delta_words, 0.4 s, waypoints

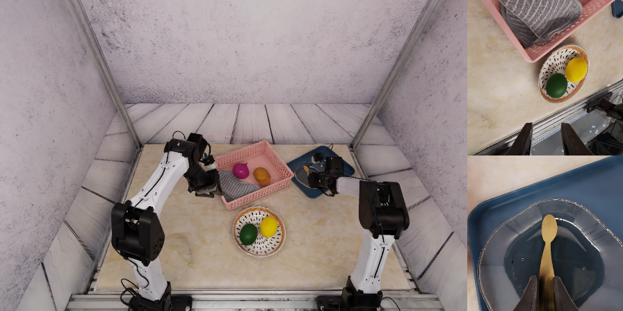R 368 872 644, -14 74 66, 99 4 16, 15. L -61 700 446, 47 88 -4, 88 -47 -6, 28. Camera 907, 0 74 67, 100 0 0

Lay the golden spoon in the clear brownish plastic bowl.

R right 5 away 7 tipaway 2 cw 2 tipright 1 close 3 L down 1 away 1 tipleft 1 close 1
